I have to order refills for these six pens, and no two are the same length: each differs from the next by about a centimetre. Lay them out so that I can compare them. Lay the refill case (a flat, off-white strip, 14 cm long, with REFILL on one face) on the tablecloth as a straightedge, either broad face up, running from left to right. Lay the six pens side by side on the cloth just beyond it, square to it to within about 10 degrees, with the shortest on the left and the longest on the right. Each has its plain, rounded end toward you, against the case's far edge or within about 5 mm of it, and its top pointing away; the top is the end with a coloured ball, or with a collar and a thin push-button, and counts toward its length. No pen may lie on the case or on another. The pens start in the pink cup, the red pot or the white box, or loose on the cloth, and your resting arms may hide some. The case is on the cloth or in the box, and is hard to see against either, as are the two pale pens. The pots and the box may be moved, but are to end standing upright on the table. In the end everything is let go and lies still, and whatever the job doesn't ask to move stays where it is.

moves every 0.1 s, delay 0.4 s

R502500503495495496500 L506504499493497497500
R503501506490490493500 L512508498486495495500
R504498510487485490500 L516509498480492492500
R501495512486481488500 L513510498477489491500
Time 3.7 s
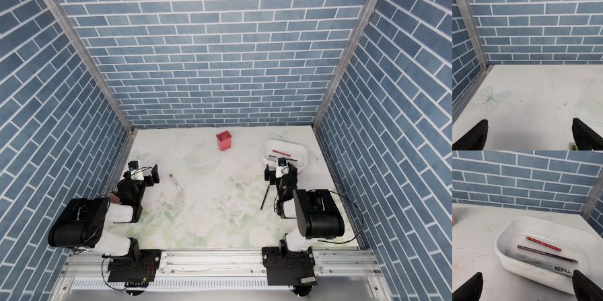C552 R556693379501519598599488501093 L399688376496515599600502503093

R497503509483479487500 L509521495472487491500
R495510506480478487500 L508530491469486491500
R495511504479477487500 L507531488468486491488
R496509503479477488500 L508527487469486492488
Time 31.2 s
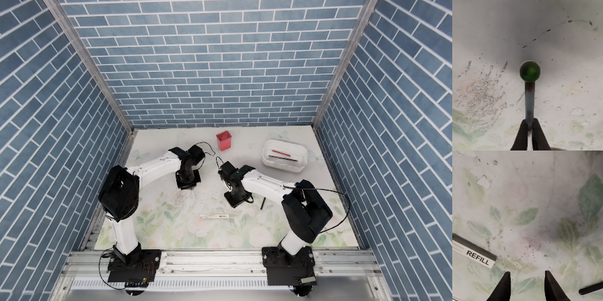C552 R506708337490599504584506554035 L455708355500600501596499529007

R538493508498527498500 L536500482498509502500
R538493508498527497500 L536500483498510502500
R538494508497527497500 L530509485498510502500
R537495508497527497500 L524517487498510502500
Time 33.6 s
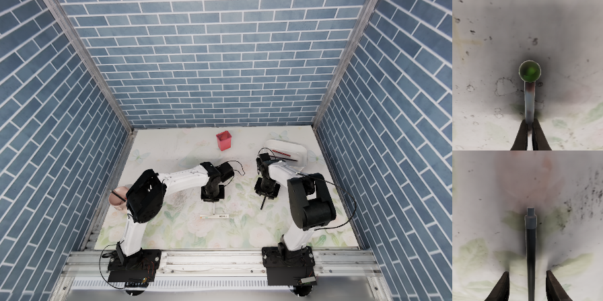C552 R540718349499600500592501460037 L480718343499600499600501502007

R502499498
hold
hold
hold
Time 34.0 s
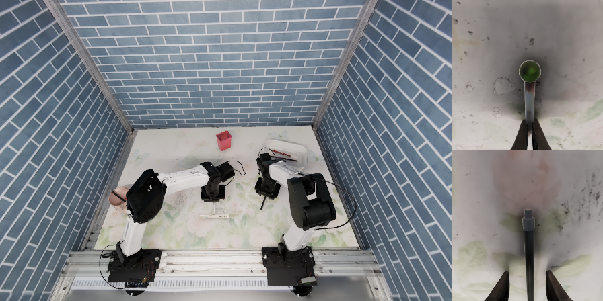C552 R540718349499600500591501459037 L480718344500600500600500501007

hold
L503500500
L506500499
L505500500
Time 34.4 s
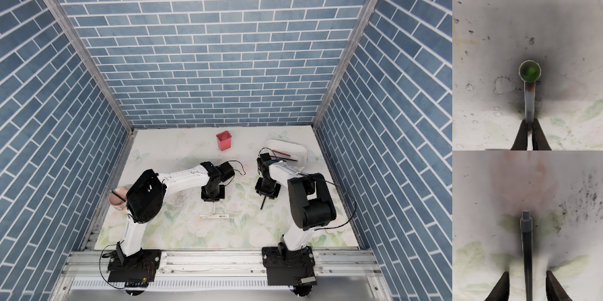C552 R541718349500600500591500459037 L480717343500600499600500501007

L506500499
L506500499
L505500499
L502501499
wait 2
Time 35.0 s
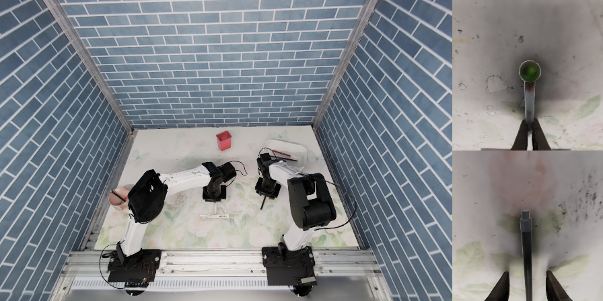C552 R541718349500600500591500459037 L482717343500600500600500500007

hold
R500501501 L499502500
R500502501 L499504500
R499502501500500500469 L499503500500499500509
R499501502501500500469 L499503500500499500509
R499501502501500500484 L499503500500499500506
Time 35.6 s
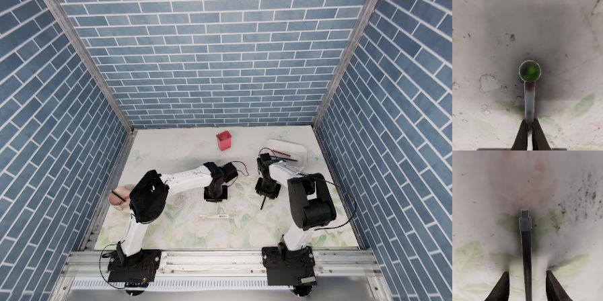C552 R541718349500600500591500459037 L483717343500600500600500500007

R500501502 L499503500
R500501503 L499503500
R500501503 L499503500
R500493502 L499493500
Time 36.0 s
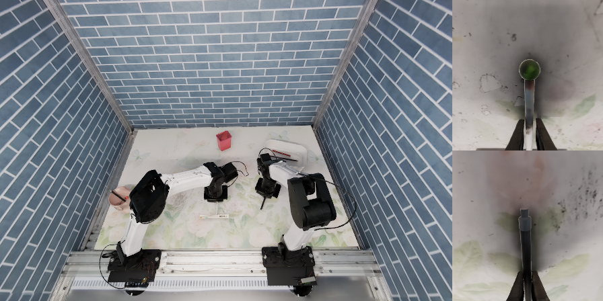C552 R541718348500600499591500459007 L483717343500600500600500501015

R500486501 L500482500
R493472501500496500500 L492462506502499498500
R485459503501492500500 L485443514504499497500
R475463503502491500500 L476442521506498495500
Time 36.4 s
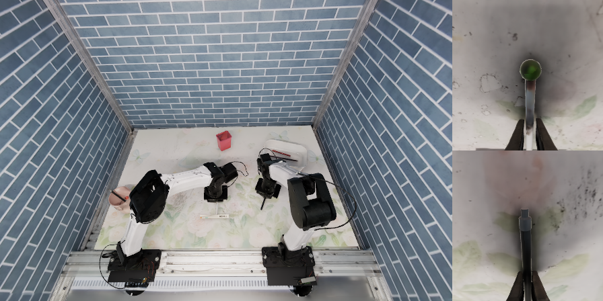C552 R541718348500600499591500459007 L483718343500600500600500501015

R469475497500490500500 L469444528508497493500
R468488492498491500500 L465455529508498493500
R477493493497495499500 L472470519506500496500
R476495497498496500500 L471476515506501497500
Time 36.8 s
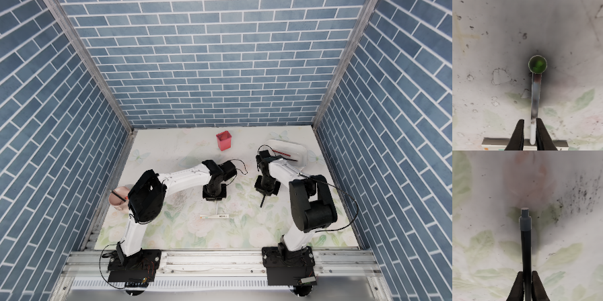C552 R539712350500600501592500461007 L481712344499600499600501503015

R473498498498496500500 L469476515507501496500
R467499498498494500500 L465470518509501495500
R473499499498496500500 L472470520509500494500
R473499500499496500500 L473470518510501495500
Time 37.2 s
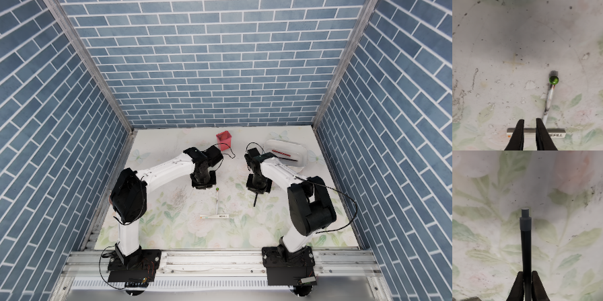C552 R529707348500600502596501471007 L472701353505600505599494509015

R471499499499496500500 L471474513509501496500
R466499498498494500500 L464474512509501497500
R472499499498496499500 L470474512509500497500
R473500499498496499500 L469473511510500497505
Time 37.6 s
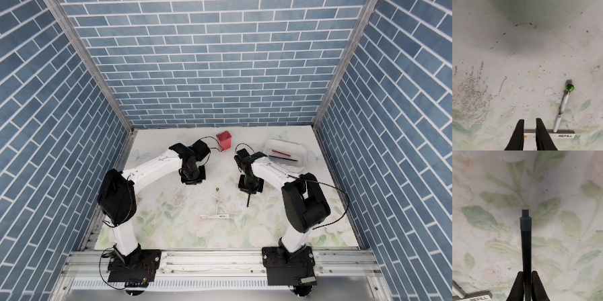C552 R521706348500600501597501477007 L461697357507599509599492513015

R472500498498496499500 L467475508510501498505
R467500497499494499500 L460475507510500498500
R473500498499495500500 L467476508510500498500
R475500498499496499500 L469476506510501499500
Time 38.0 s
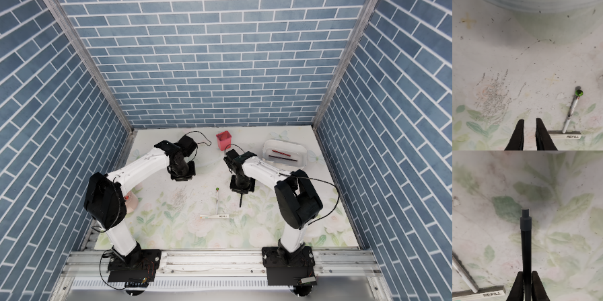C552 R512706348500600501599501483007 L451693360508599513598490516016

R475501499498496499500 L468477503510501499500
R470501499498495499500 L461477501510500500500
R475502498498495499500 L466479502510500500500
R481503497498496499500 L468479499510501500500
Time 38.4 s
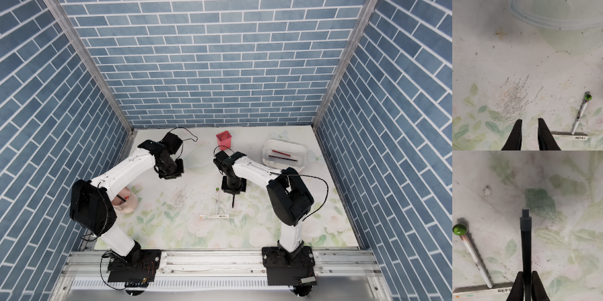C552 R503706347499600501599501489007 L439688361508598518597488519019

R484504497498497499500 L467481496510501501500
R482504497498496499500 L460480493510500502500
R485504498498497499500 L469481496510500501500
R488508498498497499500 L470481494510500502506
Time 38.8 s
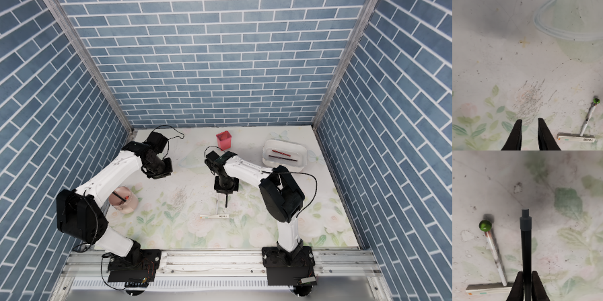C552 R495706347499600501600501494008 L428685361507597523597488522019

R492512498498497499500 L468484490510500503506
R492516498499497499500 L461484487510499504500
R492514499499497500500 L469484491510500503500
R493517498 L471485489509501504500
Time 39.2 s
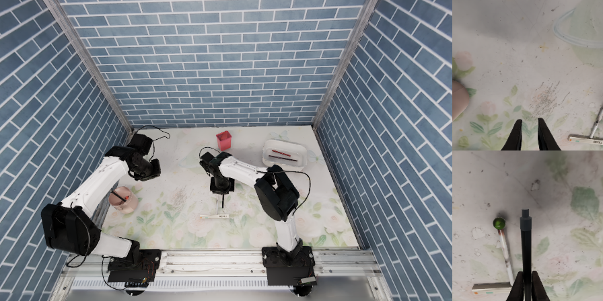C552 R490707347499600501600501497008 L417682358505596528596488525021

R496520498 L470488485508500505500
R497523498 L465489479508499506500
R497521498498498499500 L473488484508500505500
R497517498 L475490481507500506500
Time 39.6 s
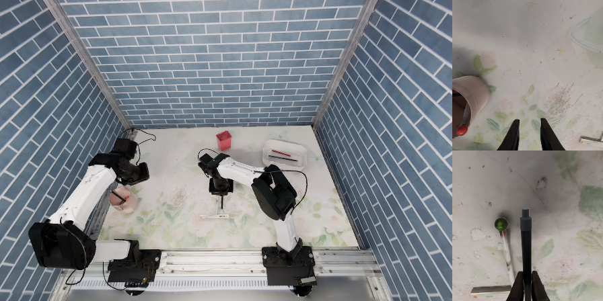C552 R489709347500600501600500498008 L406680354501594533595488530025

R497514498 L476494476505500506500
R497513498 L472496471505498507500
R497512498 L478494476505499506500
R498511497 L483495479504501506500
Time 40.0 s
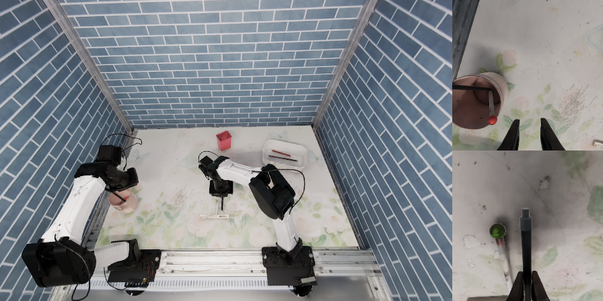C552 R489713347500600500600500498008 L397679348497593536594490534025

R498511497498498499500 L487497481502502505500
R499510496498498499500 L488499481502501505500
R498510497498498499500 L491498484502501505500
R499510496498498498500 L493497487502502504500
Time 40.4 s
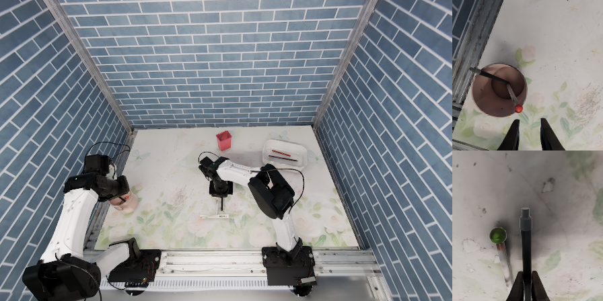C552 R489714347499600501600501498008 L388679339490592539592493539025

R499509497498498498500 L493496490502502504500
R499509497498498499500 L493496491502501503500
R499509497498498499500 L495497492503501503500
R499507497 L495496492503502503500
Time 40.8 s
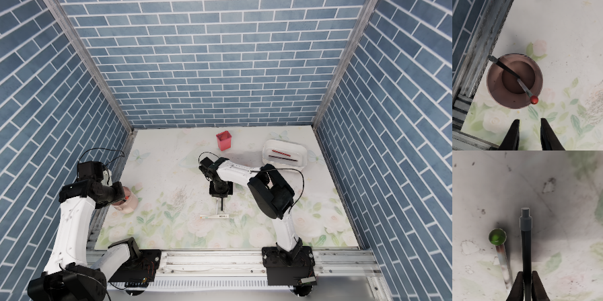C552 R489715347499600501600501498008 L384680333487592538591496540025

R499505497 L496496493503502503500
R499502498 L496495495503502503500
L499496498503503502500
L500495500503503502500
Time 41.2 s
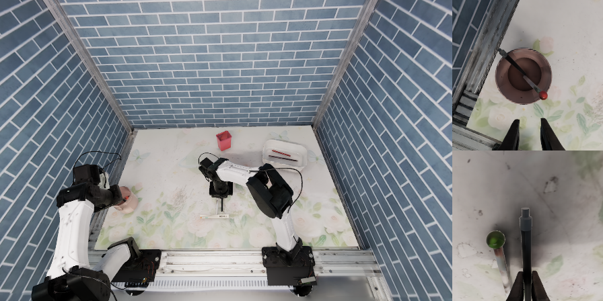C552 R489716347500600500600500499008 L382681330485592537591498542025

L500495501503503502500
L500495501504502502500
L500495501504502502500
L500495501503502501500
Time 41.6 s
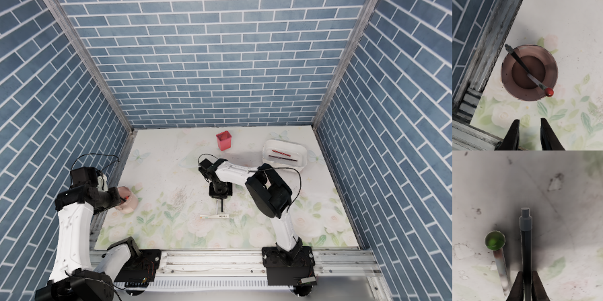C552 R489717346501600500600499500008 L381681328484592536591499542025

L499496503
L499498503
L500498503
L500498503
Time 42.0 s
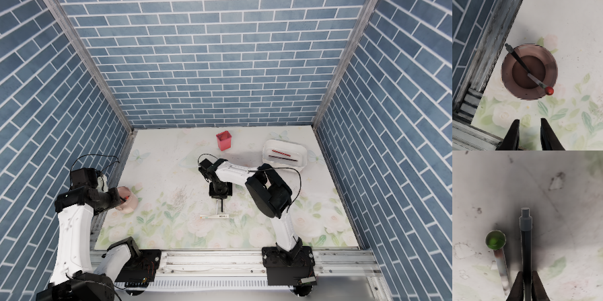C552 R489717346500600500600500500008 L381681328483591537591500542025

L499498503
L499498503
L499498502
L499497502
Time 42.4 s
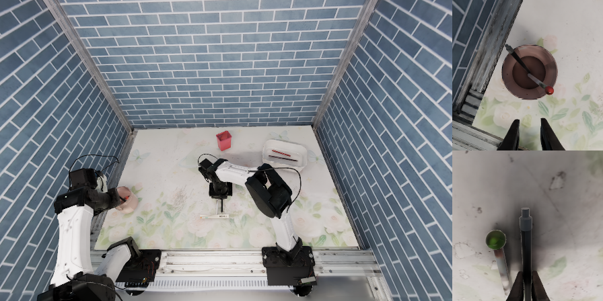C552 R489717346500600499600500500008 L381680328483591538592500540025

L499498501
L499498501
L500498501
L500498501
L500498500
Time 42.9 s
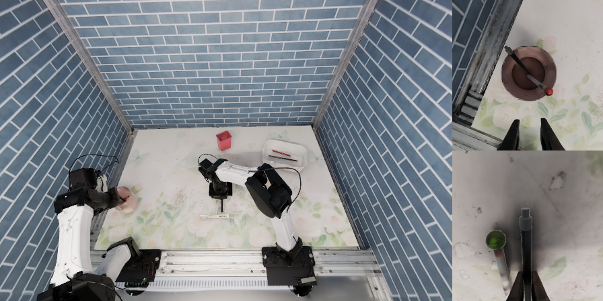C552 R489717346500600499600500500008 L381680328484591539592499540025

hold
hold
hold
hold
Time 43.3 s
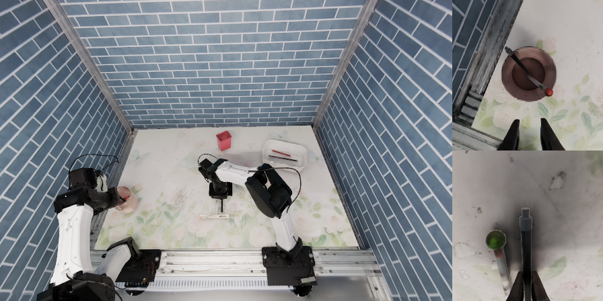C552 R489717346500600499600500500008 L381680328484591539592499540025

R499500496 L498500503502492503500
R498500492 L495499507504484506500
R498500492 L492500509505478509500
R498499494 L487502509505473510500
R498497498 L483505507505469510500
R499496499 L482507507506468510500
R499496499 L481509507507468511500
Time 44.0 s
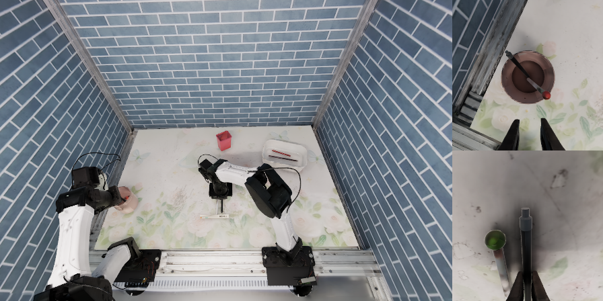C552 R488718345500600499600500500008 L382679330479589541590501544025

R499496499 L480510508508468512500
R499497499 L479513509511469512500
R499497499 L478513511515470513500
R499497499 L475517512515474512500
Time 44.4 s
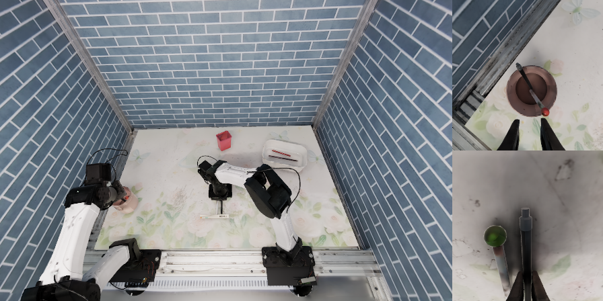C552 R488718345501600499600499501008 L380678334463584540577504563025

R499497499 L474518514514478512500
R499497499 L479513510511484509500
R498497500 L480511508508489507500
R499497500 L480510505505493506500
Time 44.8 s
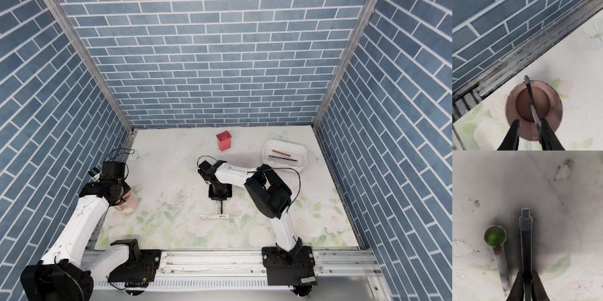C552 R488718345501600499600499500007 L377683338447577535558503581025

R499497501 L480513502502494505500
R500497502 L486513499499497504500
R500497502 L488512499498498504500
R500498502 L490511498497499503500
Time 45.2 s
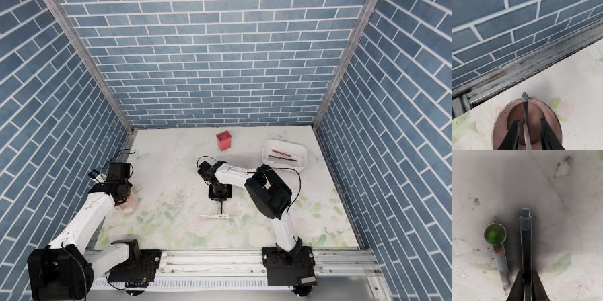C552 R488718344501600499600499500007 L372687343438570536547497588025

L490514497496499503500
L490515497496500502500
L491515497496500502500
L492515497496500501500
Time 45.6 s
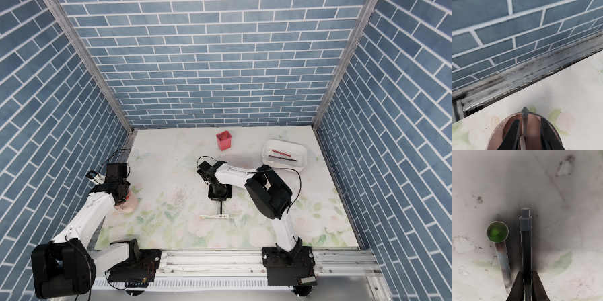C552 R488718344500600500600500500007 L368689345436568536544494589025

L495514497496500501500
L497513496496500501500
L498512494496500501500
L498511493496500501500
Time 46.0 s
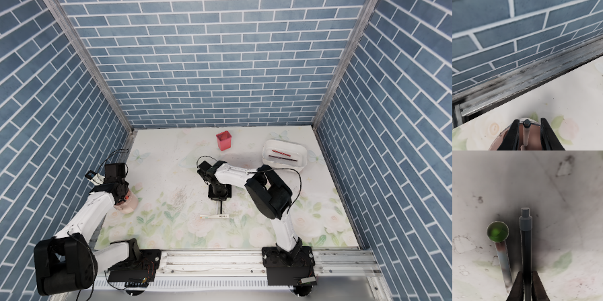C552 R488718344500600500600500500007 L366690346435567536544495590025

L499511493495500500500
L499510493495500500500
L499509493496500500500
L499507494497500500500
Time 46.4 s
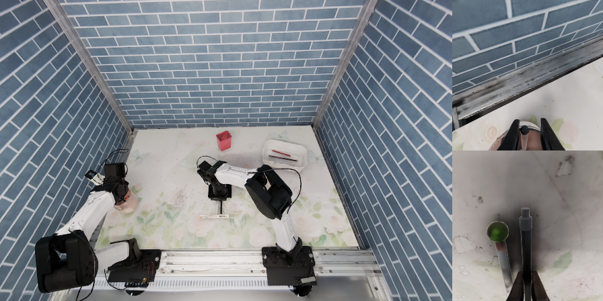C552 R488718344500600500600500500007 L365691347434566536544494590025

L500503497
L500501499
hold
R500502500 L500501499499500500481
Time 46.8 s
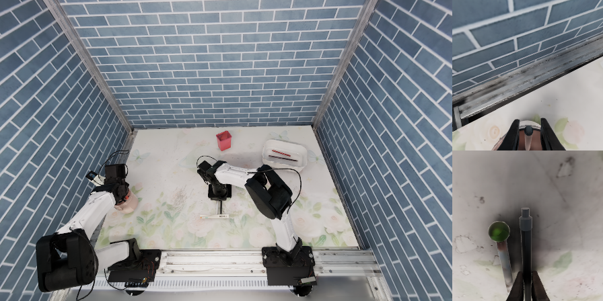C552 R488717344500600500600500500007 L365693345434567534544497590025

R500503500 L500501499499500500481
R500503500500500500509 L499493500499500500491
R500503500500500500509 L496485501
R500493500500500500507 L495475502
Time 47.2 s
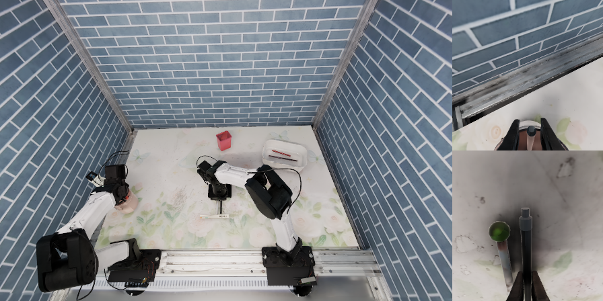C552 R488717344500600500600500500007 L364693345434567534544497590025

R500483500 L493467504
R501461501501507499500 L494455505
R503442501502514499500 L495448503
R515443508502522499500 L496442502
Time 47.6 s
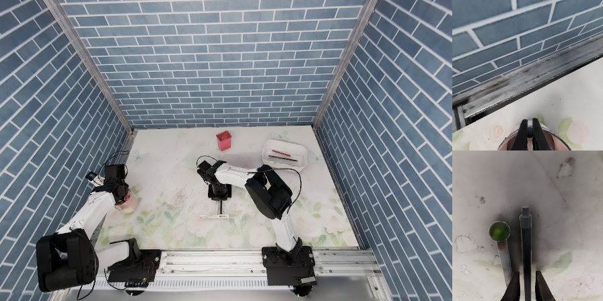C552 R488717344500600500600500500015 L364692345434568533544499590008

R530455513502526497500 L498441499
R544479517500528495500 L499446496
R549495521500528494500 L500450494
R538501517500522495500 L500463494
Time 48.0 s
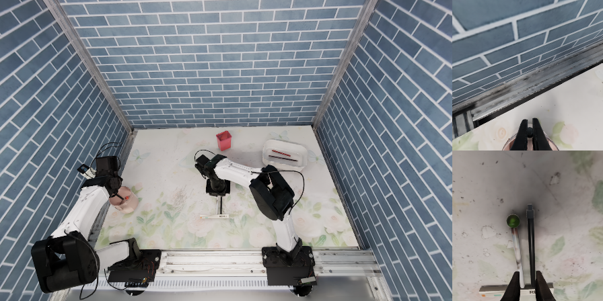C552 R485705346497600502600503495015 L362680347434567533543499590008

R532503515501519496500 L510481506497505497500
R530503515502517496500 L520497519497509495500
R532503516502518496500 L529503530497512494500
R526503513502514496500 L525500527500510495500
